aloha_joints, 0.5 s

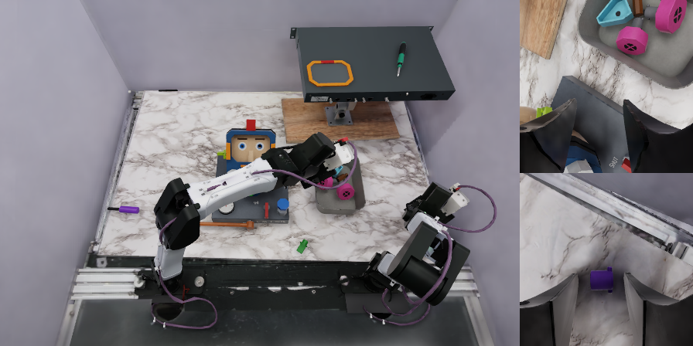R joints -38 70 19 6 17 17, 194 -503 24, 35 -65 -68, -88 -47 -1, 49. L joints -61 110 100 -34 -11 15, 289 -113 189, 52 -50 -69, -84 -42 -34, 50. Camera -164 42 956, 49 -1 -87, -1 -100 1
[-1.061, 1.918, 1.740, -0.594, -0.199, 0.265, 0.56, -0.667, 1.221, 0.339, 0.101, 0.296, 0.295, 0.54]

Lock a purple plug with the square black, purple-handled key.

[-1.114, 1.693, 1.561, -0.642, -0.464, 0.067, 0.55, -0.662, 1.117, 0.422, -0.104, 0.303, 0.291, 0.55]
